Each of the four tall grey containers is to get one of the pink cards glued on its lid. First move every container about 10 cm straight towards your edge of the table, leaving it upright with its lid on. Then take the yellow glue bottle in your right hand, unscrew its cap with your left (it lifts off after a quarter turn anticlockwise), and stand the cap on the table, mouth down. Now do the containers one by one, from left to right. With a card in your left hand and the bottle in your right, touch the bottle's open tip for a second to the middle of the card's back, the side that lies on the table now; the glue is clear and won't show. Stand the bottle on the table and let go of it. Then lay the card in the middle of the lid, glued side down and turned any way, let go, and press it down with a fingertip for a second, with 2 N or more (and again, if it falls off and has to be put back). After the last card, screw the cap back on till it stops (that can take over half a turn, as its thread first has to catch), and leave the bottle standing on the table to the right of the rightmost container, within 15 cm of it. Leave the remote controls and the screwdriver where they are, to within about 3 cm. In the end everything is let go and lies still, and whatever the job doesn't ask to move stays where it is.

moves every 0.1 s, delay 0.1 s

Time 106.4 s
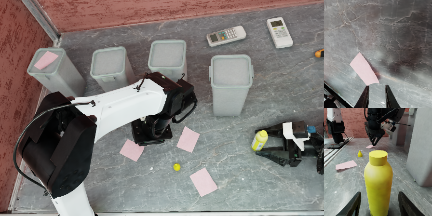C560 R538663308401505515515501599056 L461668314458591494588542522022

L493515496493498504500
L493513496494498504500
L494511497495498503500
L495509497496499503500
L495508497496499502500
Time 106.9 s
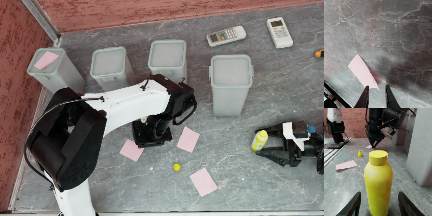C560 R538663308401505515515501599056 L460671314456589490587545522022

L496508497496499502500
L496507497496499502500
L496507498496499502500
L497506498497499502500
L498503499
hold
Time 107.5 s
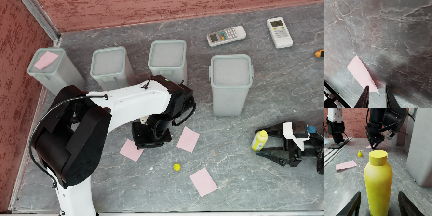C560 R538663308401505515515501599056 L458673313455588488586547522022

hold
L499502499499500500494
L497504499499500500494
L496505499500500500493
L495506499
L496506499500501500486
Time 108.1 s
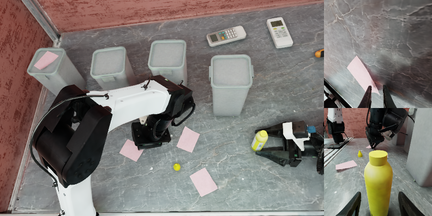C560 R538663308401505515515501599056 L458673313454588486585548521013

L498506500501501499487
L500505501501500499495
L504508504502500496500
L506504505503500495500
L507501505503500495500
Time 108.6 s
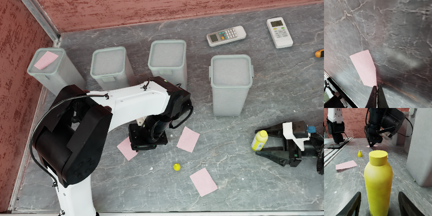C560 R538663308401505515515501599056 L455673311451585484583552520001

L506490502503501494500
L505478498503502494500
L516467496503517488500
L526458494502532483500
L536455491501548481500
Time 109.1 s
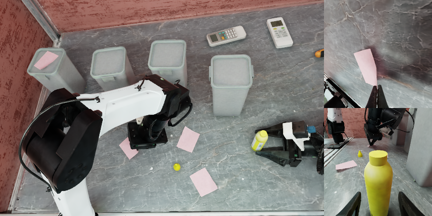C560 R538663308401505515515501599056 L458666311458590491590543512001

L542458491500557480500
L545463492501562481500
L546465493503564482500
L549465493507565483500
L552463493510566483500
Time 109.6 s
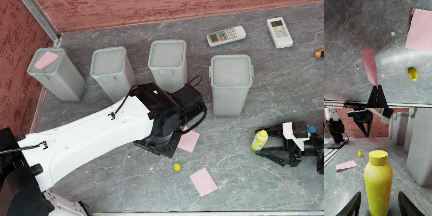C560 R538663308401505515515501599056 L475652305484598514582521446001

L555461492514567484500
L557459492517567484500
L559456491522566484500
L561453490526565484500
R500500500500500500460 L562448489531563485500
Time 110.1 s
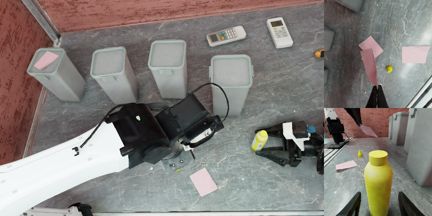C560 R538663308401505515515501599056 L491641297518594528521524405001

R500500500500500500460 L563444489534562484500
R500500500500500500477 L563440488539559484500
R500500500500500500487 L562436487542556484500
R500500500500500500487 L554444492536543486500
R500500500500500500487 L547451499529531487500
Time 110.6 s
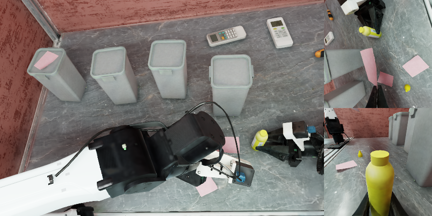C560 R538663308401504515515501599029 L508629291549580534460556427001

R500498500 L537463507519517489500
R500495500 L533472512512509490500
R500491500 L532476513508504491500
R500488499 L532474515506501490500
R500489499 L532472517505499489500
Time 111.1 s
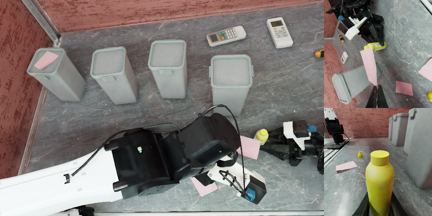C560 R538661309401504515515499599029 L514631293551578535448561440001

R500492498 L531473518504499489500
R500496498 L530475518504498490500
R500499498 L529477518504498490500
R500500498 L529478517504499490500
L528479518504498490500
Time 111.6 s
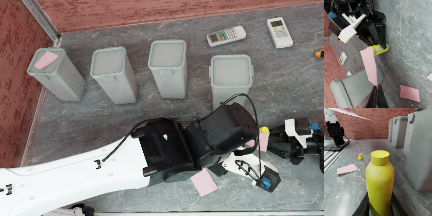C560 R538659309401504515515500599029 L520634298548580536448559438001

L528478518504498490500
L528477516504499490500
L524473513504499489500
L521471510505500488500
L518469507505500488500
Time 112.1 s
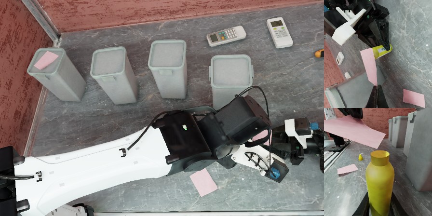C560 R538659308401505515515501599029 L523637302545582536447557437001

L518469507505500488500
L518469506505500488500
L518469506505500488500
L516472506504500489500
L511478504503500492500
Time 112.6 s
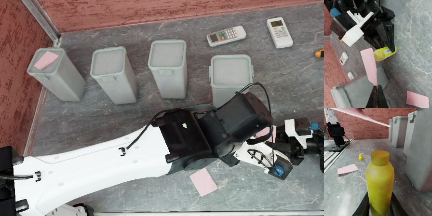C560 R538659308401505515515501599029 L526633303550578538451561438001

L506486502502500495500
L502492500
L500495500
L499496499
L498496499
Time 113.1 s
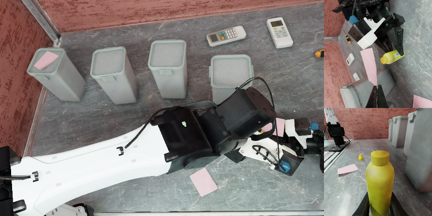C560 R538659308401505515515501599029 L528631304553575539453564439001

L498497499
L499499499
hold
L499503499
L499503500
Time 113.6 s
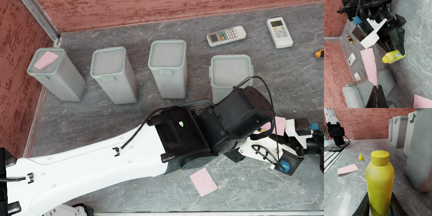C560 R538659308401504515515501599029 L528629304554575539454565440001

L499503499
L499502499
L499503500
L499503499
L499502499
L499502499
R499495499 L499502500
R499490499 L499502500
R498484498 L499502500
R497481498 L499502499
R496482496496500501490 L499502500
R496483496495500501490 L500502500
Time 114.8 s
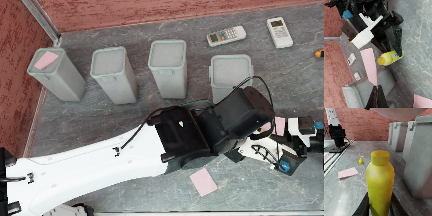C560 R537652308401504516515495599029 L528629304554575539454565440001

R496486497494500501490
R496486499495500500490
R496491499495500500490
R497494499494500500490
R497499501495500500490
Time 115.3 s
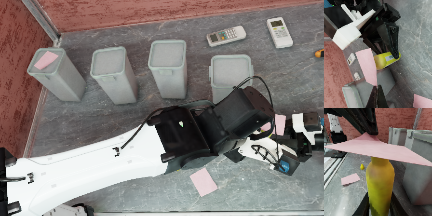C560 R537646307401503516516497599029 L528630304553575539454565439001

R497501501495500500490
R497502502497500500490
R497501502
R497501502
R497501502
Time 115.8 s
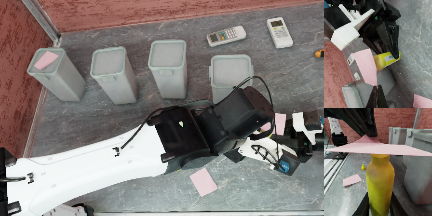C560 R537646306401503515515500599029 L528630304553575539454565439001

R498501502
R499502503
R500502503
R500502503
R501501503
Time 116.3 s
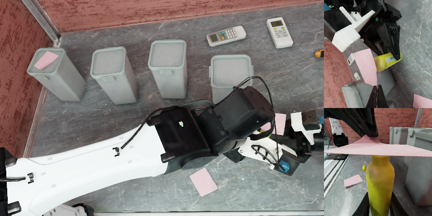C560 R536646306401503515515501599029 L528630304553575539454565439001

R501500503
R500500502
hold
hold
hold
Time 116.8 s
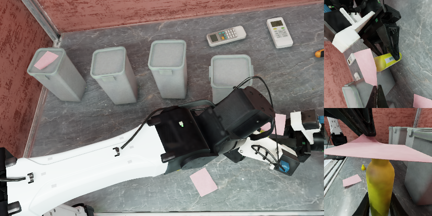C560 R536646307401504516516500599029 L528630304553575539454565439001

hold
hold
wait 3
R503504500 L493498499
R507509500500499499490 L486496498
R509512499501499500490 L472491502501498499500
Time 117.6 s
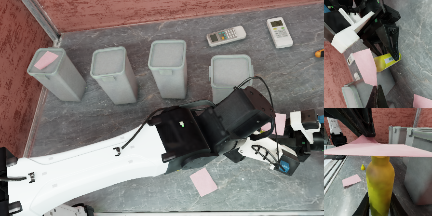C560 R536647307401504515515500599029 L528630304553575539453564439001

R511513496501499500490 L459485506503497499500
R507518494504498501490 L444475521506491497500
R502521495507497501490 L436469532509487496500
R498524497501498502490 L429474539509483498500
R497524499496499503490 L427481542509480500500
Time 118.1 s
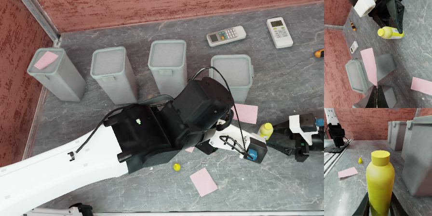C560 R538655309401506516516497599029 L509622312551570550464570438001

R498518498497499503490 L426488542507478502500
R498513497 L426493541506477502500
R499506497 L424495540505476503500
R499505496 L424495538505475503500
R499505494 L424495536505474503500
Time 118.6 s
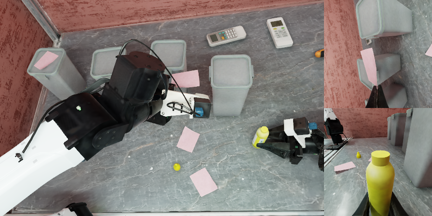C560 R538662310401505516516500599029 L480618330530566568485574435001

R499504494 L424496535505473502500
R499502494 L422497533505473502500
R499501494 L422495533506473502500
R499500493 L427494531507475502500
R500500493 L433493530508477502500
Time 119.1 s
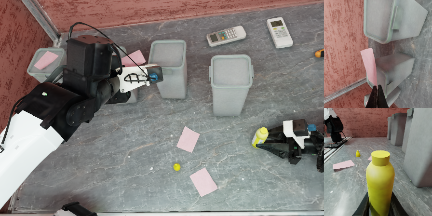C560 R538663310401505516516498599029 L450617344500564577508576436001

R500500493 L455504524504485503500
R500501493497499501490 L474515519500491504500
R500501493497499501490 L490520513497496504500
R500500494 L494520509496498503500
R500500496499499501529 L494512506498498502500
